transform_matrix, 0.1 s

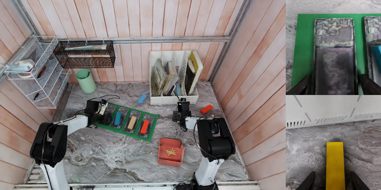R 425 -326 25, 62 -15 -77, -22 -98 1, 56. L 467 171 18, 51 -22 -83, -39 -92 0, 85. Camera -77 -55 889, 63 -4 -78, -9 -100 -2
right matrix: 0.754 -0.220 0.618 0.425 -0.164 -0.975 -0.148 -0.326 0.636 0.011 -0.772 0.025; gripper: 0.056
left matrix: 0.766 -0.393 0.510 0.467 -0.327 -0.920 -0.217 0.171 0.554 0.000 -0.833 0.018; gripper: 0.085

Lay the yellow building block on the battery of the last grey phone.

right matrix: 0.762 -0.204 0.614 0.419 -0.157 -0.979 -0.131 -0.325 0.628 0.004 -0.778 0.017
left matrix: 0.763 -0.393 0.514 0.468 -0.329 -0.919 -0.216 0.171 0.557 -0.004 -0.830 0.019; gripper: 0.084
